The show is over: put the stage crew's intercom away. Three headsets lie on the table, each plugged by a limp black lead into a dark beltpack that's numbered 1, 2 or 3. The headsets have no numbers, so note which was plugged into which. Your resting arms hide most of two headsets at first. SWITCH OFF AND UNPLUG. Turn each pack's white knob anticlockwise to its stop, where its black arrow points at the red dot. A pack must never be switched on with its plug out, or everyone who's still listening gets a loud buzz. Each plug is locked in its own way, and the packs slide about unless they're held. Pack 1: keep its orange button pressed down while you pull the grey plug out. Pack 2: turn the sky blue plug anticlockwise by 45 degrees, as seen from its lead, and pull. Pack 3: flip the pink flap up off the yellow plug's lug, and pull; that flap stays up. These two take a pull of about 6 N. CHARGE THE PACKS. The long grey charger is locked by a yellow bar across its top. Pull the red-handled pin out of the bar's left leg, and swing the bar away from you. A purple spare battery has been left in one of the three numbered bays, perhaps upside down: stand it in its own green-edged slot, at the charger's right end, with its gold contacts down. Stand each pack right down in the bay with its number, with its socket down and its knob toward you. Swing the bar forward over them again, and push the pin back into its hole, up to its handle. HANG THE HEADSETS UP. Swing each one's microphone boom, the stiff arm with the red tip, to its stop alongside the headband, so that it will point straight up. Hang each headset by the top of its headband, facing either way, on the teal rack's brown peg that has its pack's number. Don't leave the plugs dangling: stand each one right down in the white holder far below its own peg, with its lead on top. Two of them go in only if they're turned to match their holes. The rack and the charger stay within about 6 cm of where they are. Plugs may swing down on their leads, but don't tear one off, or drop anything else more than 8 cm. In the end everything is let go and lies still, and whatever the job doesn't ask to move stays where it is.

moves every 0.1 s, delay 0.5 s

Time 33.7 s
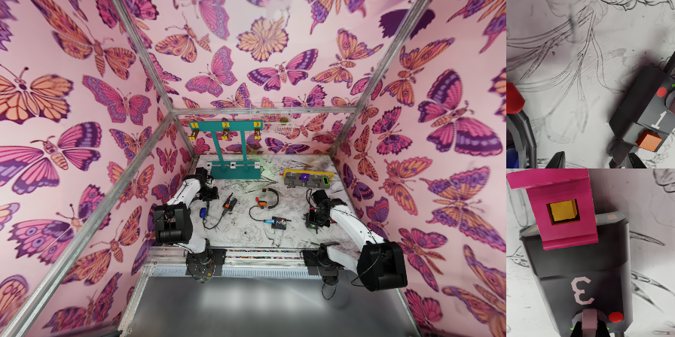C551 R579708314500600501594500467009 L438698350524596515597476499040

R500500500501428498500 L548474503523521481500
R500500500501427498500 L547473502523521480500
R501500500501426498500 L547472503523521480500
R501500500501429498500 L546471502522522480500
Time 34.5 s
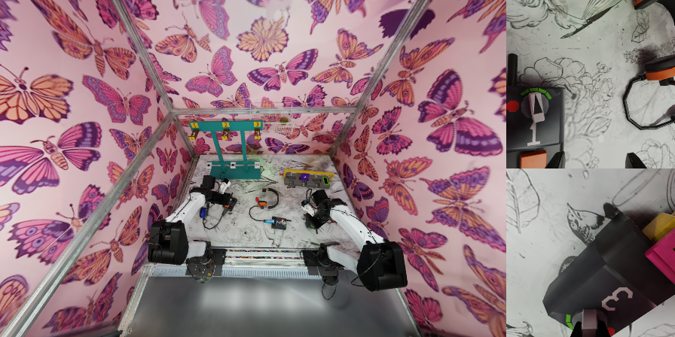C551 R579708314500600502574499568009 L465694345561575524577451458040

R502500500500470498500 L528478500515515487500
R502500500500478499500 L522481501513512489500
R502500500500485499500 L518483501512511490500
R502500500500491499500 L517483501511510491500
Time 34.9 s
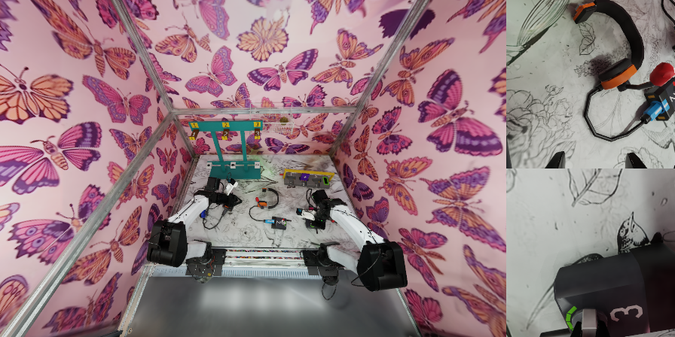C551 R579708313499600502527498596009 L476690344575562521560448439040

R502500499500494499500 L517484500510510491500
R502500499500496499500 L516484500510510492500
R502500499500497499500 L514485500510509492500
R502500499 L514485500510509492500
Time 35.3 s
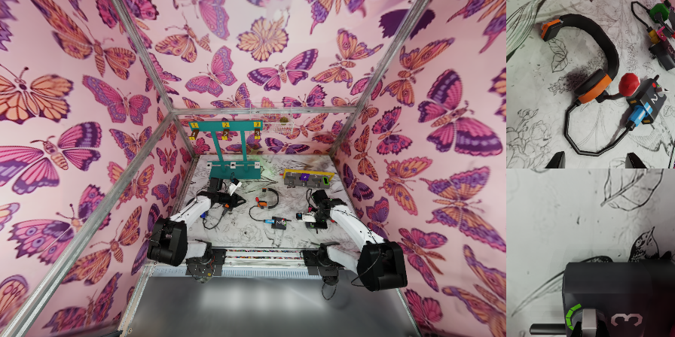C551 R579708313499600502509498600009 L481688344581555518551448431040

R502500499 L514485500510509492500
R501500498 L511486500509508493500
L508486500507506494500
L506487500507504495500
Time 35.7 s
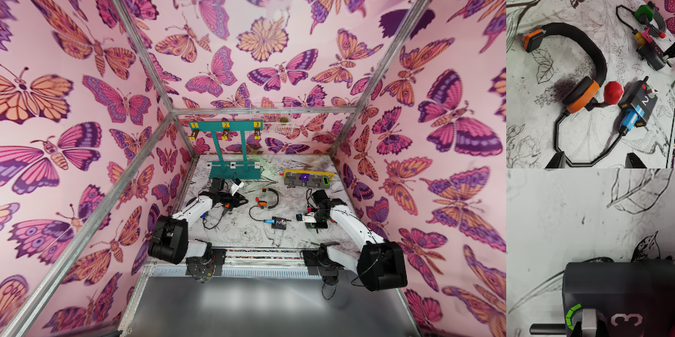C551 R579708313498600502505498600009 L485687343585551514544448427040

L505487501506504495500
L505488501506504495500
L504487501506503496500
L503489501505503496500
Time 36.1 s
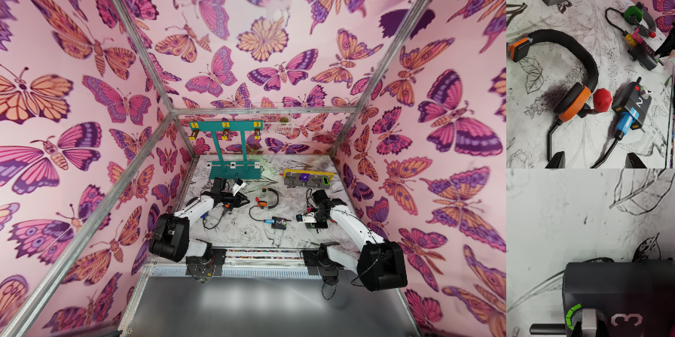C551 R579708313498600502503498600009 L487687343587548512539449423040

L502491501504502498500
L502493501503501498500
L501494502
L500495502
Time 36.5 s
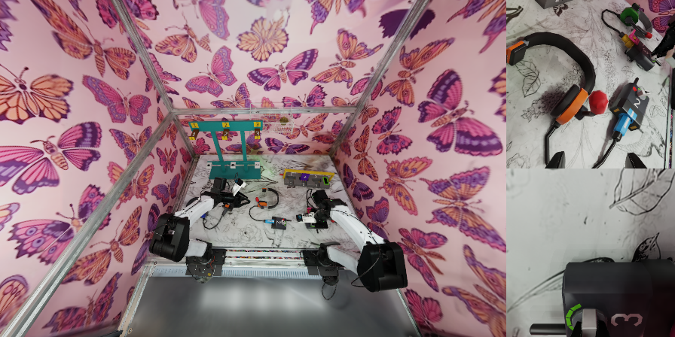C551 R579708313498600503503497600009 L488686343588546511536449422040

L500497501
L500497501
L500498501
hold
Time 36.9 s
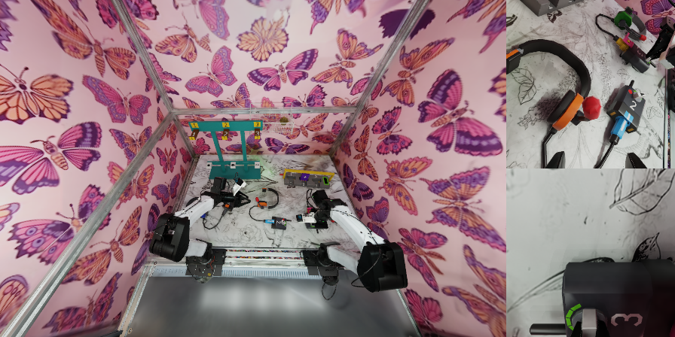C551 R579708313498600503503497600009 L489684343589544511534450420040

hold
hold
R501500499499500500515
R501500499499500500515
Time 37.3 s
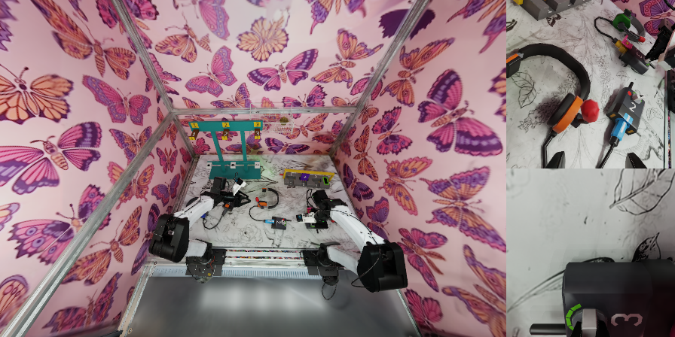C551 R579708313498600503503497600009 L489684343590543511533451419040

R499500500500500500511
R498499502
R497499503
R497499503
R497499503
